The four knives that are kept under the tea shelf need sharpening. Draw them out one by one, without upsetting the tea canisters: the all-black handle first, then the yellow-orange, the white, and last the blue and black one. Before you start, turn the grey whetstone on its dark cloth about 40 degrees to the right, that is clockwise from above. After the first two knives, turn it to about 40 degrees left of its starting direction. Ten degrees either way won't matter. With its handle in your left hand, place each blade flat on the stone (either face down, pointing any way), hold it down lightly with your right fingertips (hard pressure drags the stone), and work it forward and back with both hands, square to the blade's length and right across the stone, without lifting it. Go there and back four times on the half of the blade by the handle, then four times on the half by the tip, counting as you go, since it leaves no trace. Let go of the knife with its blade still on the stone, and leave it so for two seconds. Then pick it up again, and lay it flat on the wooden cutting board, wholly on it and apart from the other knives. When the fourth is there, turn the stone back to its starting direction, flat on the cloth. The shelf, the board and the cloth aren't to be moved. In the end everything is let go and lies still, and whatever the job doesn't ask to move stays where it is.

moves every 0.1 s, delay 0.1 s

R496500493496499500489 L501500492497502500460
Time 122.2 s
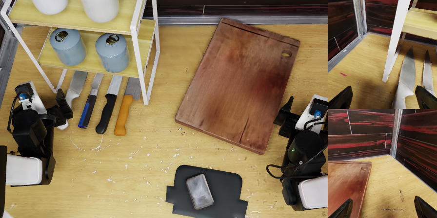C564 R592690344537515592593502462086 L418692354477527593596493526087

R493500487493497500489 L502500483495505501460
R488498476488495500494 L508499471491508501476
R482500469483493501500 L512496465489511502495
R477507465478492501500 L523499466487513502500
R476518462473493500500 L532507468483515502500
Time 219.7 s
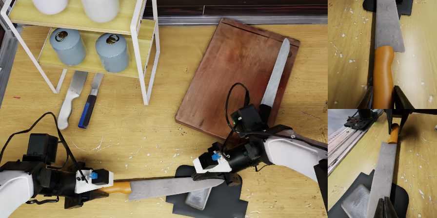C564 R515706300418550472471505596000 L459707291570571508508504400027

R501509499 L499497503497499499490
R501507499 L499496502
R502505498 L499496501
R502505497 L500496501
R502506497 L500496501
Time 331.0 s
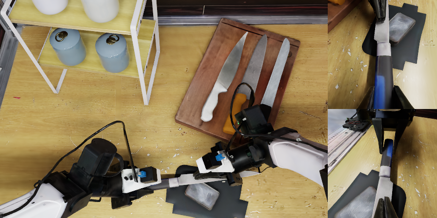C564 R516705301416549476473502596000 L488704292572568515513507401026

R503515496497500498500 L494513494497500503490
R503512496497500498500 L495510495497500502490
R503509497 L497506498
R503509497 L498503499
R503509496 L499502499
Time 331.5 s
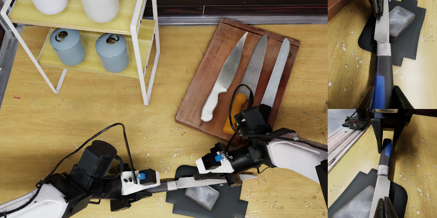C564 R516706300417549475473504596000 L487707291571569513514505401026

R503508497
R502506497
R501503499
R501502500
hold
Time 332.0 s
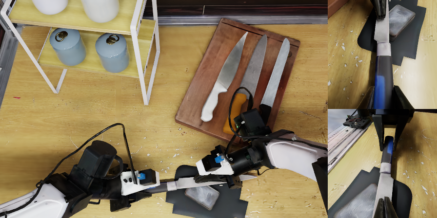C564 R516708299417549474473506596000 L487707290571569513514504401026

hold
R504505497502498497500 L501500498
R508509493502497494500 L502499496500502499490
R512507479502490496500 L505499489501507499490
R515504465500485498500 L509498482501512498490
R514502465499485499500 L509497482501512498490
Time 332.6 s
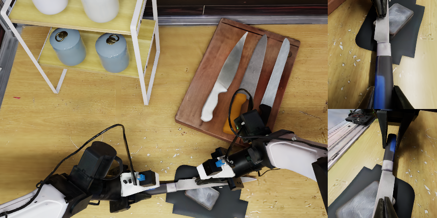C564 R518709296420551470466502594000 L486707289571569511511504401026

R515502458498482497500 L511496476500515497490
R516502453499479495500 L513496471500518497490
R513502459499482495500 L512496474500516497490
R505503485498494495500 L508495488500507498490
R497503511498507496500 L504495503500498498490
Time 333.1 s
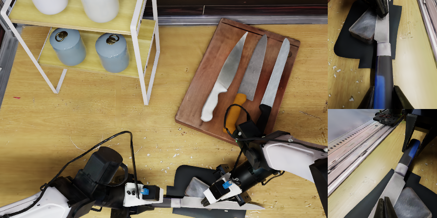C564 R521709284427552455449502586000 L489708282572569500496505400026

R493503530498515497500 L500495514499491498490
R490501543498521498500 L497494523500487498490
R492501539499518499500 L497494523500487498490
R491501542500520498500 L495494526501485499490
R489501544499521497500 L494494528502484499490
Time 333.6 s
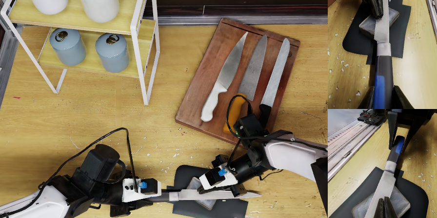C564 R518709294421551467463502593000 L487707286572569506506503400026

R490501540499519496500 L494494527502484499490
R498502514499508497500 L499494515503493499490
R507502488498496498500 L504495501503502499490
R509503478498491498500 L506495496503505499490
R514502465497486498500 L509495488502510498490
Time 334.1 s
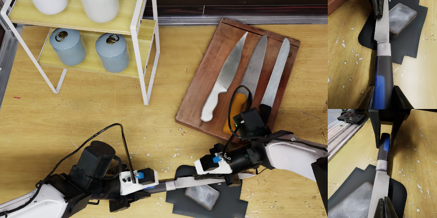C564 R516709300418552475472501596000 L486707290571569513515503401026

R517501457497483498500 L511496481502514498490
R516501462496485497500 L511495481502514498490
R516502458497482496500 L512496476501516498490
R516503454499479494500 L513496472500517498490
R513502462500482495500 L511496475500515498490
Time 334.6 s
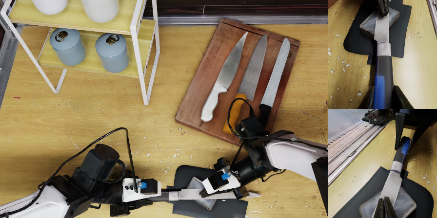C564 R520709287424551459454502589000 L488708284572569503500505400026

R504503488499495495500 L507495490500506498490
R496503514499507496500 L503495504500498498490
R492502532499516497500 L499494515500491498490
R490501545499521498500 L497494523500487498490
R492501541500519499500 L497494523500487498490
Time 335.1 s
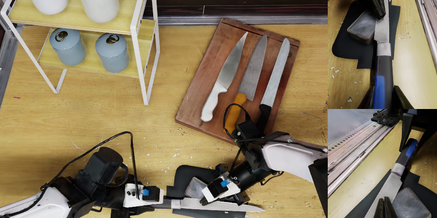C564 R519709287424551459454504589000 L488708283572569501498504400026

R491501544500520498500 L496494527501485499490
R489501545500521496500 L494494529502483499490
R490501542499520496500 L494494528502483500490
R498502515499508497500 L499494515502492499490
R506502488498496498500 L504495502502501499490
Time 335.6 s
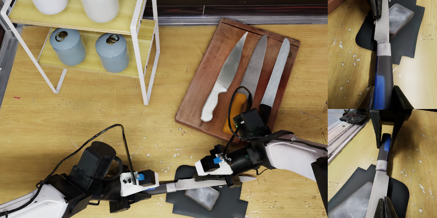C564 R516709301418552477474502597000 L486707290571569512515503401026

R509502478498491498500 L505495497502505499490
R513502465497486498500 L508495488502510498490
R517501457497483498500 L511495481502514498490
R516501461497485497500 L510496482502513498490
R517502458498482496500 L512496477501515498490
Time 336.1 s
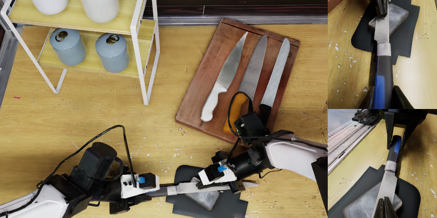C564 R519709293421551466461502592000 L487708287572569507507504400026

R516503453499479494500 L513496472501517498490
R513503460499482494500 L511496475500515498490
R505503487499494495500 L507495489500506498490
R497503513499507496500 L503495504500498498490
R493502532498516497500 L499494515500491498490
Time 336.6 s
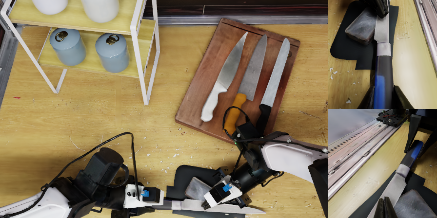C564 R521709283427552455448502586000 L489708282573569500495504400026

R490501544499521498500 L496494523500487499490
R492501541500519499500 L496494524501487499490
R491501544500520497500 L495494527501485499490
R489501545499521496500 L494494530502483499490
R490501541499520496500 L494494529502483500490
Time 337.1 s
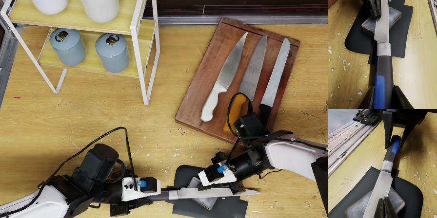C564 R517709296420551470467503594000 L487707287572569507508503400026

R498502515499508497500 L499494516502492499490
R506502489499496498500 L504495502502501499490
R509503479498492499500 L505495497502504499490
R513502467497487499500 L508495489502509498490
R517501457496483498500 L511496482502514498490
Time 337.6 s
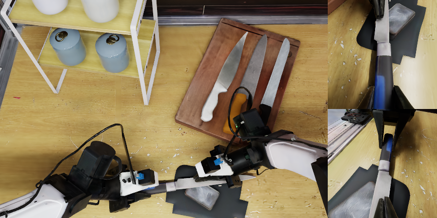C564 R517709298419551473469500595000 L486707290571569512513503401026

R515501462496486497500 L511495482502513498490
R516502458497483496500 L512496477501515498490
R516503455499480494500 L513496473501517498490
R513503462499483494500 L511496477500514498490
R504503488499495495500 L507495491500506498490
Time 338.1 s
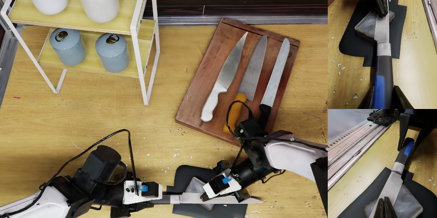C564 R520709285426551456450502587000 L489708283573569501497505400026

R497503513499507497500 L503495504500498498490
R496503519499510497500 L502494507500496498490
R494502525499512498500 L501494511500493498490
R495502527499513497500 L499494515500491499490
R495502527499513497500 L499494517501491499490
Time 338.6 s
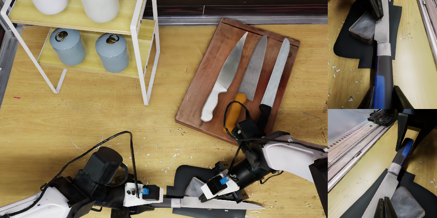C564 R519709288424551461455503590000 L488708283573569501499504400026

R496502525499512497500 L499494517501491499490
R497502522499511497500 L499494516502492499490
R498502519499509498500 L500494515502493499490
R499502513499507497500 L501494512502494499490
R499501511498506498500 L500495512502494500490
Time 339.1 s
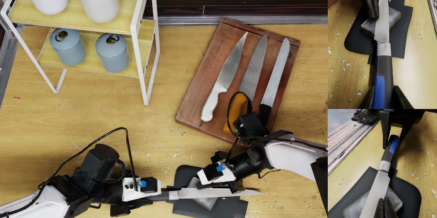C564 R517709296420551470467502594000 L487707286572569507507503400026

R499501510498506498500 L498496513502494500490
R498500510498506498500 L496497515502493501490
R498500511498506499500 L495498515502492502490
R499500507498505499500 L496498513502493502490
R500500505498504499500 L497498511502494502490
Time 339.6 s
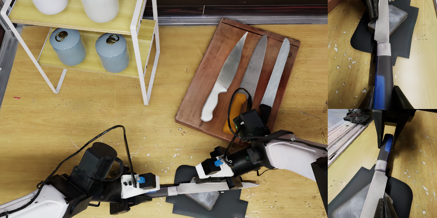C564 R516709299418552474471502596000 L487707288572569510511503401026

R500501503497503498500 L498497510502495501490
R501500502498502498500 L499497509502496501490
R501500502498502498500 L499497508502496501490
R501500502 L499497508502496501490
R500500502 L499497508502497501490
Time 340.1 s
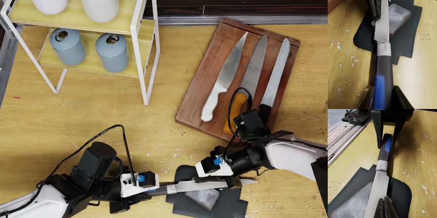C564 R516710300418552475473504596000 L486707289571569511512503401026

L499497507502497501490
L499497507502497501490
L500498506502498501490
L500498505
L501498503
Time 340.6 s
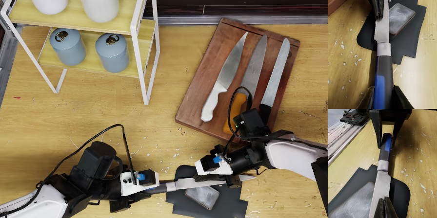C564 R516709300418552475474504596000 L486707290571570513515504401026

L501498501
hold
hold
R501493499
R501485499
R501485499
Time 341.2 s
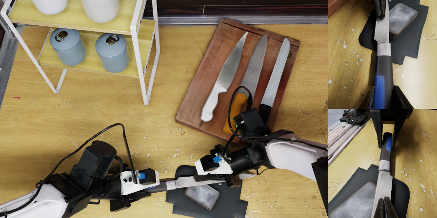C564 R517709300419553475474505596000 L486707291570570514515505401026

R499486501 L501500497
R497489503502499503500 L501500496
R497491503502499504500 L501500496
R496491504502499504500 L501500496
R496491503502499504500 L501500496
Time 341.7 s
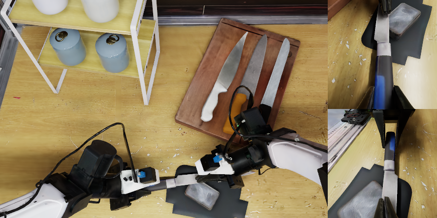C564 R518708299420555475475507596000 L486707292569570516516506401026

R497492502502499504500 L501500496
R498494500501499503500 L501501497
R498495500501499503500 L500501497
R498497500 L500501498
R499498500
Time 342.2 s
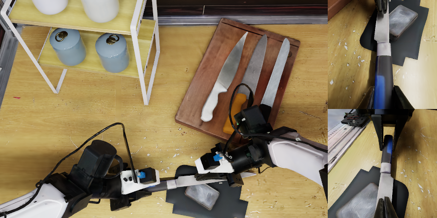C564 R517706300419553475474506596000 L486707291570569514515505401026

L499502499
L499502499
L499502499
L499502499
L499502499
hold
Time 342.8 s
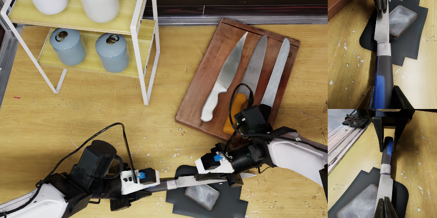C564 R517706300419552475473505596000 L486707291571569514515505401026

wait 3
R500499500 L500499499
R500498500 L500497498500501499490
R500498500 L496497494499503499490
R500499500500500501500 L492498490499505499490
L485500487498506500490
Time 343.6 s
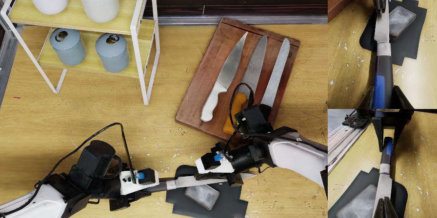C564 R517705300418552475474504596000 L486706291572568514514506401026

L480503483497507501490
R500500499 L475504482497508501490
L472504482496509501490
R501500499499500501500 L471503483496509501490
L471502484496509501490
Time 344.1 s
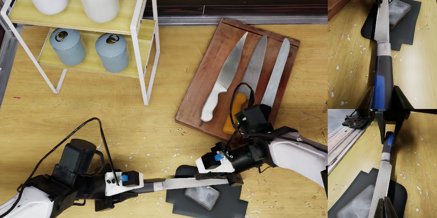C564 R517705300418552475474504596000 L475706290572568512510507401026

L474499487497508500490
R500501498 L479496490498507499490
R500502498 L488494492498506498490
R501503498499499501500 L493495495497505498490
R501505498 L496497497496503498490
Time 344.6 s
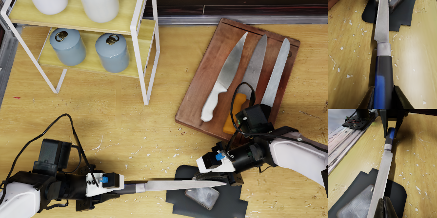C564 R517704300417551475474504596000 L466707290572569511508509401026

R501506498 L496497499495502499490
R501508498 L497497500495501499490
R501508498 L498497499495501498490
R501511498 L500498499495500499490
R501513498 L501499499494500499490
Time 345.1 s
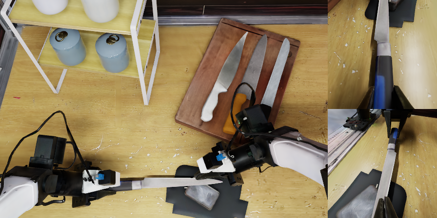C564 R516704300417550475473503596000 L464707292571569512507509401026

R502515497 L502499500494500499490
R502512497 L502499500494500499490
R501509498 L501498498495500499490
R501507499 L501498498495500499490
R501507498 L501498497496500499490
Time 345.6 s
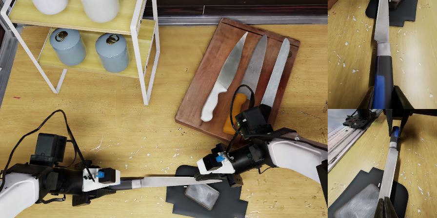C564 R517706300417550475473503596000 L464707293571569511507508401026

R501507498 L502498497496500499490
R501507498 L502498497496501499490
R501506498 L501498497496501499490
R501504498 L501498497496500499490
L501499496497500499490
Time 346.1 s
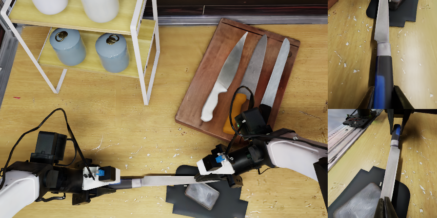C564 R517708300417550474473505596000 L464707293571570510507506400026

L501500496
L501500498
hold
hold
hold
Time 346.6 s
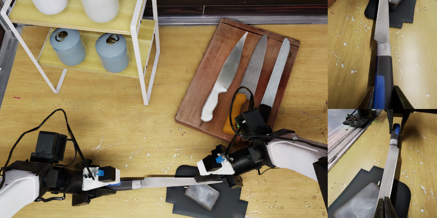C564 R517708299417550474473505596000 L464706292572569508507505400026

R504505496501499497500 L501501498500501500490
R508511492502497494500 L501501497500502500490
R512509478502490495500 L503501490500506500490
R515507465501484496500 L505501484500510500490
R514505466500485496500 L506501484500510499490
R514505460500482495500 L508500481500513499490
R514504456501478494500 L510500478500515499490
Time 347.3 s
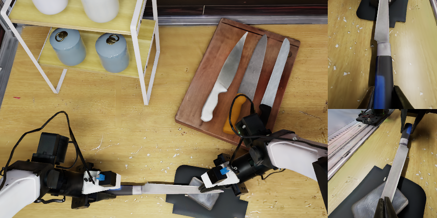C564 R520709291421551465460503592000 L464707289572570503500504400026

R511504461501481494500 L509500480500513499490
R504504486500493495500 L505499493500505499490
R497504512500505496500 L501499505501498499490
R494503531500514497500 L498499514501492499490
R491502543500520498500 L496498520501488499490
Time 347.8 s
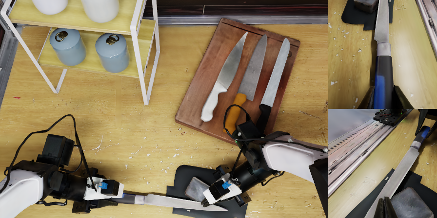C564 R520710286425552458453503588000 L466707286572570497493503400026

R493502538500517498500 L495498519501489499490
R493502540500518497500 L494498521501488499490
R492502543500520496500 L493498523501487499490
R493503539500518496500 L494498522502488500490
R500504512500506496500 L498499510502495500490
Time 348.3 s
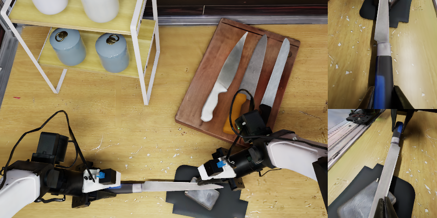C564 R517709301418551476474502596000 L464707292571570507508503400026

R507505486499494496500 L501500498502503500490
R509506479499491496500 L502500495502505500490
R511505467499486496500 L505500489502509499490
R513503460499482497500 L507500484502512499490
R512503465499485497500 L507500485501511499490
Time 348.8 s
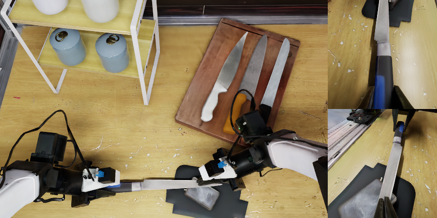C564 R519709297419551471467502594000 L464707291571570506505503400026

R512503459499481495500 L509500481501513499490
R512504455501478494500 L511500478500514499490
R510504462501481494500 L509500481500512499490
R504504489500494495500 L504499493500505499490
R498504514500506496500 L500499504500498499490
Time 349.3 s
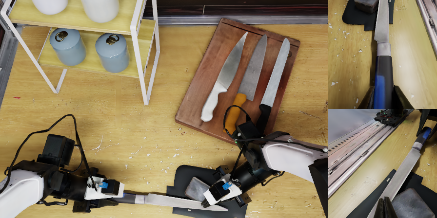C564 R521709283427552455448503586000 L466707285572570496491504400026

R494503532500515497500 L497499513500492499490
R491502544500520498500 L495498519501488499490
R493502539500518498500 L495498519501489499490
R492502541500519497500 L494498522502488499490
R492502544500520496500 L493498524502487500490
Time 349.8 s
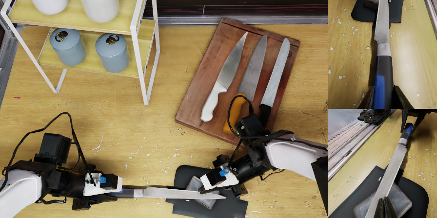C564 R518710295420551469465503594000 L465707289572570503501503400026

R493502540500518496500 L494498522502488500490
R500504513500506496500 L497499510502495500490
R506505487500495496500 L500500499502502500490
R508505480499492496500 L501501496502504500490
R512504468499486496500 L504500489502508500490
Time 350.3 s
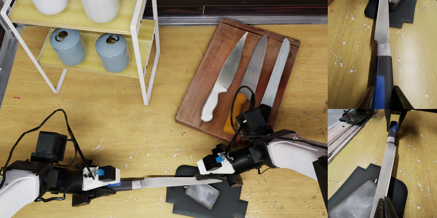C564 R518709300418552475472502596000 L464707292571570507507503400026

R514503459499482497500 L507500484502512499490
R513503464499485497500 L506500485501510499490
R512503459500481495500 L508500481501513499490
R512504454501478495500 L510500478500515499490
R510504461501481494500 L509500480500512499490
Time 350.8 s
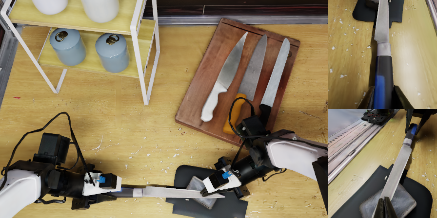C564 R520709287424551460454502589000 L465707287572570499495504400026

R504504488500494495500 L505500493500505499490
R498504513499506496500 L501499504500497499490
R494503531499515497500 L497499513500492499490
R492502543499520498500 L495499519501488499490
R493502538500518498500 L495499519501489499490
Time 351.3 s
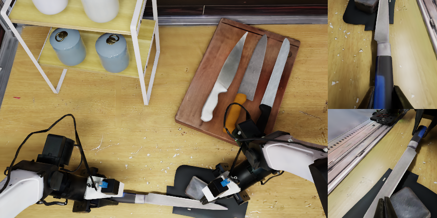C564 R520710288424552460455503589000 L466707286572570498494503400026

R493502540500518497500 L494499521501488499490
R492502543500520496500 L493499523501487500490
R493503539499518495500 L493499521501488500490
R500504513499507496500 L497499510501495500490
R507505487500495496500 L501500498502502500490
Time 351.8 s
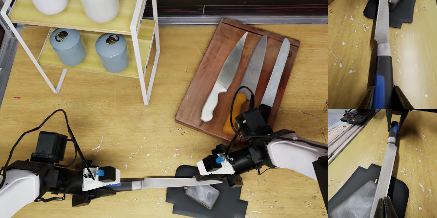C564 R517709301417551476474503597000 L464707292572569508508503400026

R508505481500492496500 L502500496502504500490
R511504469499487497500 L504500489502508500490
R513503460499483497500 L506500484502511499490
R512503466499485497500 L506500485501510499490
R513503460500482495500 L508500481501513499490
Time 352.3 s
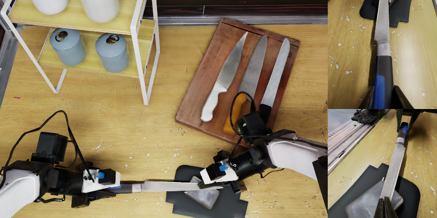C564 R520709293421551467463502593000 L464707290572569504502503400026

R512504455501478494500 L510500478501515499490
R510504463500482494500 L509500481500512499490
R504503490500495495500 L505499493500504499490
R498503514500507496500 L501499504500498499490
R496504519500509497500 L500499506500496499490
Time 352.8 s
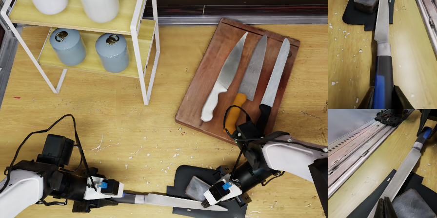C564 R520709284427552456450503587000 L466707286572569497492504400026

R495503525501511497500 L499499510501494499490
R496503527501512497500 L497499512501493499490
R496502526500512497500 L497499513501493499490
R497502524500511497500 L497499513501493499490
R497502520500510497500 L498499512501494500490
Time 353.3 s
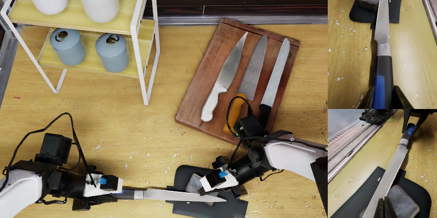C564 R519710293421552466462503593000 L465707288572569501499503400026

R498502517500508497500 L498499511501494500490
R498502514499507497500 L497500510501495500490
R499501513499506497500 L496500510501495500490
R499501513499506498500 L495500510501495501490
R499501512499506498500 L495501510501495501490
